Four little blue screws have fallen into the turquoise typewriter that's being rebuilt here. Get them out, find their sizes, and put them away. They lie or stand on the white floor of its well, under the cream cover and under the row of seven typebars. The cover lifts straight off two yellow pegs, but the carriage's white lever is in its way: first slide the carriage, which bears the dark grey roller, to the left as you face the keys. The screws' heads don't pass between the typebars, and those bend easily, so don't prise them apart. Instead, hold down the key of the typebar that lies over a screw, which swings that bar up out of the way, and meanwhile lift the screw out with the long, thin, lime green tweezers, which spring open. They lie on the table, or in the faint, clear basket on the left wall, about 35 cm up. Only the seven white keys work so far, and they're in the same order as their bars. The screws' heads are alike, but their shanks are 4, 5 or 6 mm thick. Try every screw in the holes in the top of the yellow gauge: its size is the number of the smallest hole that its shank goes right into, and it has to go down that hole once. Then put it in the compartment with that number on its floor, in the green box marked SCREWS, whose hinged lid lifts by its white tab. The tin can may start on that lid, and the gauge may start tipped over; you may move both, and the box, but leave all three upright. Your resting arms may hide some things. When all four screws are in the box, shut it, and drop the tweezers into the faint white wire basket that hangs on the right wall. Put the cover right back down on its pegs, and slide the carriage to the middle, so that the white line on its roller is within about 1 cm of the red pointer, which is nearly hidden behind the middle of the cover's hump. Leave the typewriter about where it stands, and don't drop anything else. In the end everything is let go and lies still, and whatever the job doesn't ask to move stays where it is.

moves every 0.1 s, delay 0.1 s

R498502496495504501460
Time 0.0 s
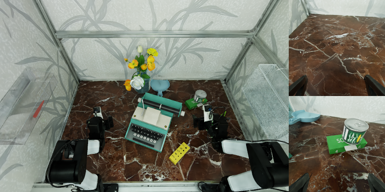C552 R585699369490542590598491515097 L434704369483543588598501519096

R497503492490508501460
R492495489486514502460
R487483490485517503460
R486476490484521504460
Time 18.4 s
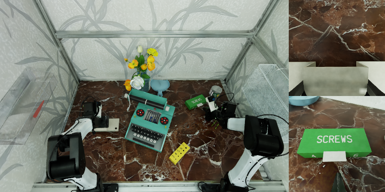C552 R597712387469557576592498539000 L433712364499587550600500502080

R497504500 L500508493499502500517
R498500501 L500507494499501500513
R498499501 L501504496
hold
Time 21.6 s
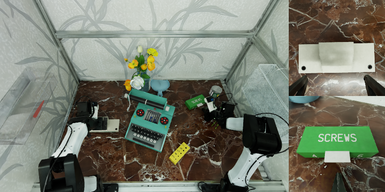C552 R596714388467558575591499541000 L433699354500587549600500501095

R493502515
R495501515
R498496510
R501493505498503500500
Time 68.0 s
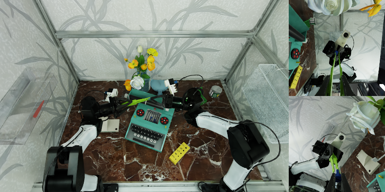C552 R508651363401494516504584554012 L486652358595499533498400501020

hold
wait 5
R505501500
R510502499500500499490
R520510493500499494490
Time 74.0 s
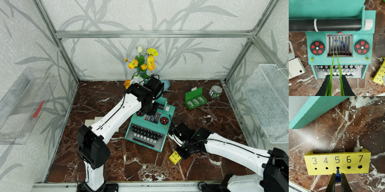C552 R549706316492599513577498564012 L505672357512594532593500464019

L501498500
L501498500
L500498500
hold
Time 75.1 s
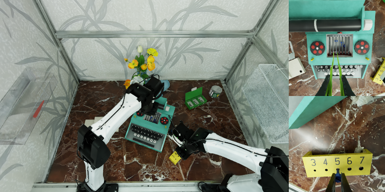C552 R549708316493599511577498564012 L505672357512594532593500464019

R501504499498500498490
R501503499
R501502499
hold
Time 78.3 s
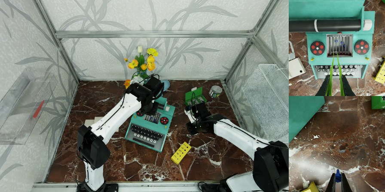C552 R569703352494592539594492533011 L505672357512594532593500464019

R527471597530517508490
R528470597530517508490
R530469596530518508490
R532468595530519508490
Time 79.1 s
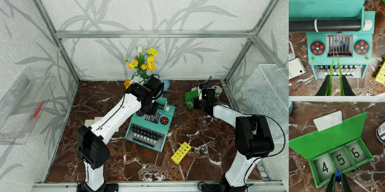C552 R587704397504572570600496498011 L505672357512594532593500464019

R504486520511503502490
R504482517510503501490
R504484514508503501490
R504486512507502501490
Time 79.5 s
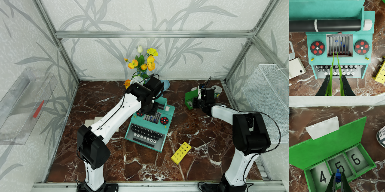C552 R587705400504569573600497496011 L505672357512594532593500464019

R504487511506502501490
R504487511506502501490
R503489510505502501490
R502490508504501500490
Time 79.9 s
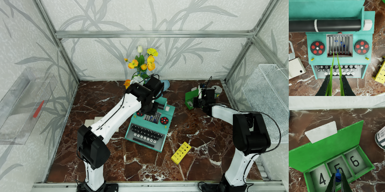C552 R588704401505567574600498495011 L505672357512594532593500464019

R501492507503501500490
R500495504
R500498502
hold
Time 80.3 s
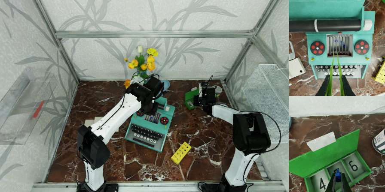C552 R588701403505564577600499494011 L505672357512594532593500464019

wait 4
R497505499
R495509500501500500490
R495516500
R496521499
R496524497
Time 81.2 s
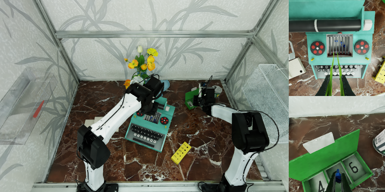C552 R589703404506563577600499493011 L505672357512594532593500464019

R496526494
R496522494498499500490
R496517494
R496511494
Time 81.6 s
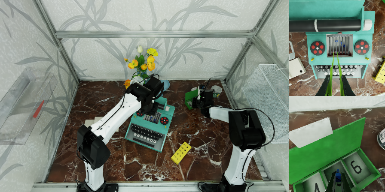C552 R589709404507564577600498492011 L505672357512594532593500464019

R496508494
R496508493499499500514
R496509493
R496509492
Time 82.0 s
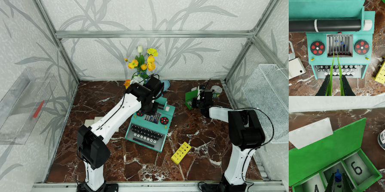C552 R589709404507563577600499492018 L505672357512594532593500464019

R496507494498499500490
R497505496499499500490
R497504496498499500494
R499504497
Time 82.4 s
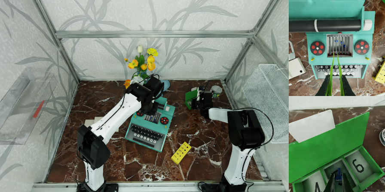C552 R588710404507563577600498493015 L505672357512594532593500464019

R499503497
R499504497
R499496494
R500489492497500500500
R497478481497503500485
R493468471498505501485
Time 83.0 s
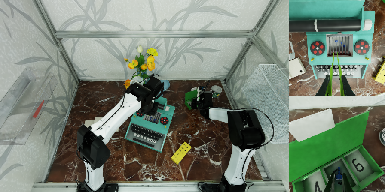C552 R588710402507564576600498493009 L505672357512594532593500464019

R483470453500509502500
R478475441502512503500
R474485431501515502500
R475488430501517502500
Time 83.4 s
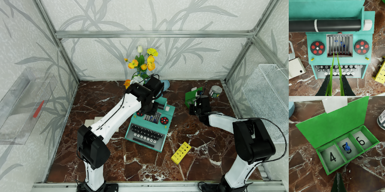C552 R580706385509568573599499489000 L505672357512594532593500464019

R476484433502518502500
R478481434503519502500
R477478436503519502500
R475479436502519501500
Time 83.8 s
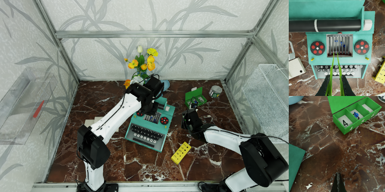C552 R565705361513570570598500481000 L505672357512594532593500464019

R471478439502518500500
R468476443502517499500
R459471455504514500500
R454474462503512498500
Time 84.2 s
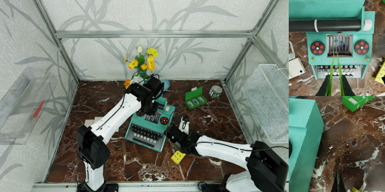C552 R548700341516572568597501475000 L505672357512594532593500464019

R449480473502509497500
R444481482502507496500
R440483496503504496500
R437486506503501495500
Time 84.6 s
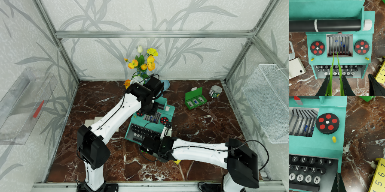C552 R524697331518573566596501473000 L505672357512594532593500464019

R437494517504499495500
R437500524504497496500
R457514521504497496500
R476524516504498496500
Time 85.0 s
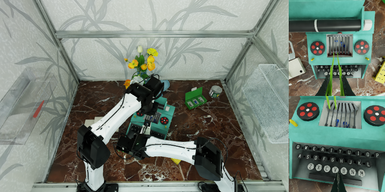C552 R500699335516572567597502475000 L505672357512594532593500464019

R495520510503499495500
R499511508504499496500
R501500508504500498500
R502495508504500498500
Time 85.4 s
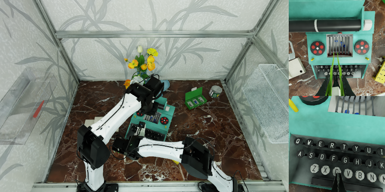C552 R496707336517573567597500476000 L505672357512594532593500464019

R503495507504500497500
R504495507504500497500
R504495507504500497500
R504495507504500497500
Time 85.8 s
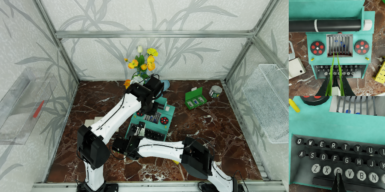C552 R495707337516572567597500476000 L505672357512594532593500464019

R504496506503500497500
R504497504502500497500
R503498503
R502499501
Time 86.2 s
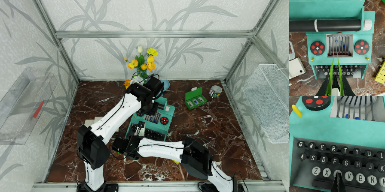C552 R496706338517570569597499477000 L505672357512594532593500464019

hold
hold
hold
hold
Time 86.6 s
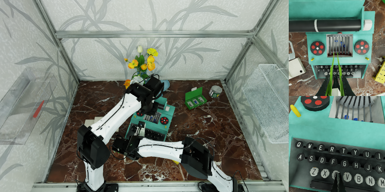C552 R496706338518570570597497477000 L505672357512594532593500464019

R498499500
R498499500
R498499500
hold
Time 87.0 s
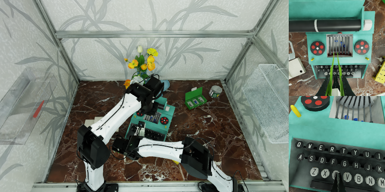C552 R496706338518570570597497477000 L505672357512594532593500464019

hold
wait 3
R499503500
R499505499
R499508500
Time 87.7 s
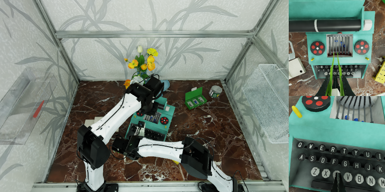C552 R496706338518570570597497477000 L505672357512594532593500464019

R498510500
R498512500
R499514500
R500514499
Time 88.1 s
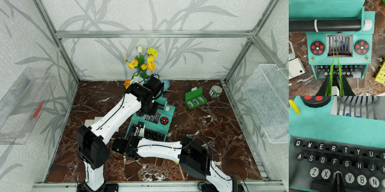C552 R496708338518569570597497477000 L505672357512594532593500464019

R502515499
R503515498
R504514498
R504511498
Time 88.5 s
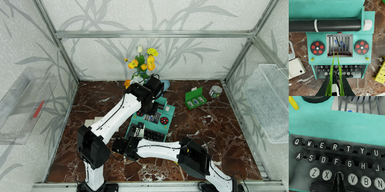C552 R495710338517569570597499477000 L505672357512594532593500464019

R504509499
R504508499
R504508498
R503507498
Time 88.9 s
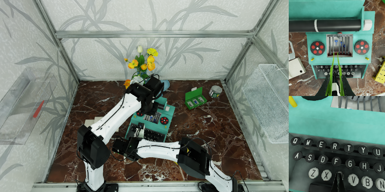C552 R495710338517569570597499477000 L505672357512594532593500464019

R503506498
R503506498
R503506498
R502506497
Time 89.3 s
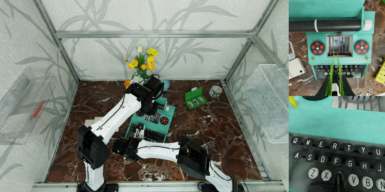C552 R495711338517568571597499477000 L505672357512594532593500464019

R502506497497500499500
R502505497497500499500
R502505497497500499500
R502505498
R502505498
R502504498
R502504498
R502504498
R502504498
R502504498
R502504498
R502504498
R502504498
R502504498 L501502502
R502504498 L502505503
R502504498 L503510505500500499500
R502504498 L503516507
R502504498 L503521507
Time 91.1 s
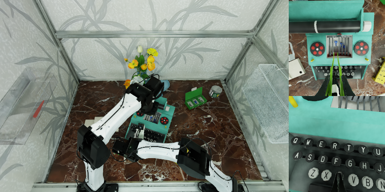C552 R495711338517568571597499477000 L506672358513594533593500464019

R502504498 L502523508498500499500
R502504498 L503521507
R502504498 L503521507
R502504498 L503520505
